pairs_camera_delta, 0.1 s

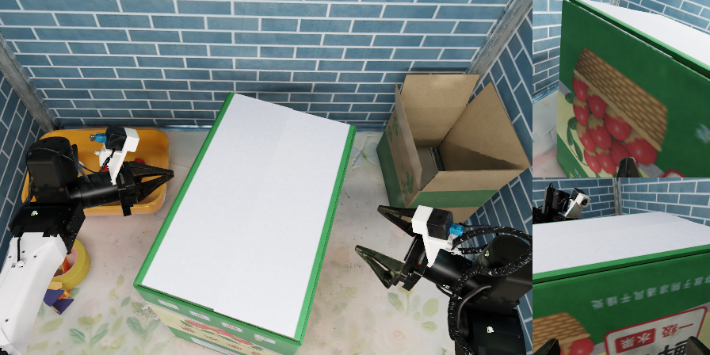R 176 87 653, -84 -44 31, 54 -69 48, 83. L -183 -5 736, 91 -21 36, 41 59 -69, 0. Camera 963, 4 -52 -85

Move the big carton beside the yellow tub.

R: position x=-12 y=+37 z=+49 rotation rx=+8.6 ry=-6.0 rz=-8.9 grip=+11 | L: position x=+4 y=+33 z=+34 rotation rx=+3.4 ry=+5.5 rz=-1.0 grip=+1
